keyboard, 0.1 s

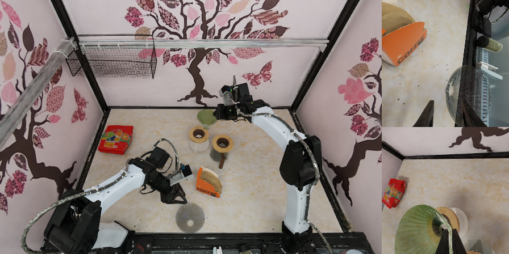R 115 672 652, -53 67 51, 85 42 33, 7. L -32 770 298, 70 69 -20, 20 -45 -87, 32. Camera 885, 0 76 65, 100 0 0

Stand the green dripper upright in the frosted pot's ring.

R> a4 f1 q1 x5 L> x1
